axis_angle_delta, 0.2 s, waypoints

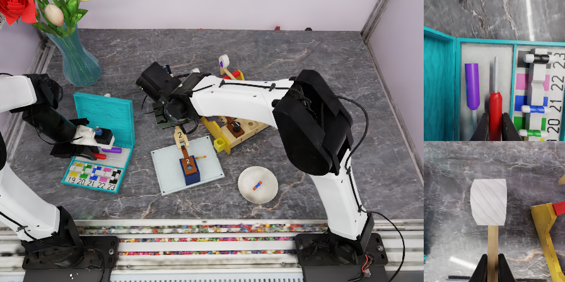R 341 92 69, 48 19 -86, 31 -95 -4, 9. L 245 302 31, -6 -36 -93, -99 17 0, 13. Camera -120 2 709, 51 -2 -86, -1 -100 1

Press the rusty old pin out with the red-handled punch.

right position: 1.0 0.2 1.3; rotation: 0.26 -0.96 0.02 4.8; gripper: 0.0
left position: -0.2 0.0 -0.5; rotation: 1.00 -0.08 0.00 0.5; gripper: 0.0
